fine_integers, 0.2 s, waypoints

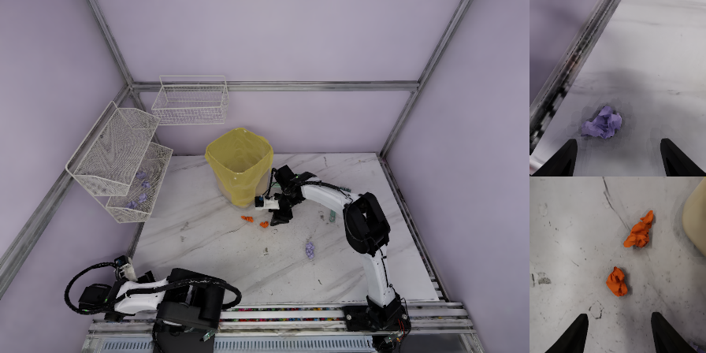R 345 23 62, -7 47 -88, 100 8 -3, 57. L 104 476 43, 52 21 -83, 44 -90 5, 72. Camera -127 61 904, 63 -1 -78, -1 -100 0
34544,2312,6168,-18542,-19995,-4299,5706,10431,47561,4340,-28413,-6879,-8937,7246

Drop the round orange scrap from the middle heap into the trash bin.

34762,3562,5307,-16806,-20338,-4895,5732,10945,49767,3293,-27703,-7278,-8643,7321
